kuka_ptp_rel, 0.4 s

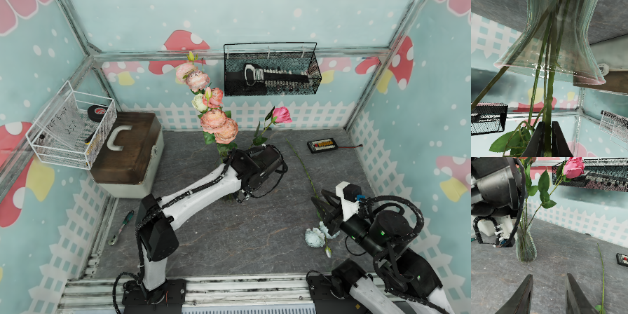R joints 31 17 41 -34 -3 -1, 176 -197 313, 83 53 -18, 54 -84 -1, 33. L joints -55 109 107 -70 -60 101, 350 63 270, 79 38 -48, -50 86 -14, 5. Camera -126 52 889, 61 -2 -79, -2 -100 1

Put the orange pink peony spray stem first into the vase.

R: GRIP(34.4)
L: PTP_REL {A1 0.00, A2 -0.22, A3 -0.22, A4 0.16, A5 0.06, A6 -0.12}
L: GRIP(0.0)
